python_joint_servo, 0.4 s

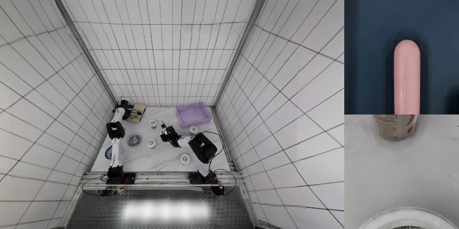R joints 41 104 47 20 1 0, 350 -2 63, 61 52 -60, 65 -76 0, 72. L joints 8 160 152 -61 -21 -71, 587 449 20, 28 40 -87, 96 -17 23, 20. Camera -127 -78 901, 64 0 -77, 0 -100 0
right.servo_j([0.711, 1.811, 0.828, 0.350, 0.009, 0.006])
right.gripper.move(0.072)
left.servo_j([0.140, 2.787, 2.653, -1.068, -0.367, -1.245])
left.gripper.move(0.020)

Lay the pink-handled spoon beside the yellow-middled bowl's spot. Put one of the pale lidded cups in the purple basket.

right.servo_j([0.696, 1.671, 0.933, 0.095, -0.005, -0.005])
right.gripper.move(0.066)
left.servo_j([0.140, 2.804, 2.675, -1.087, -0.357, -1.248])
left.gripper.move(0.002)
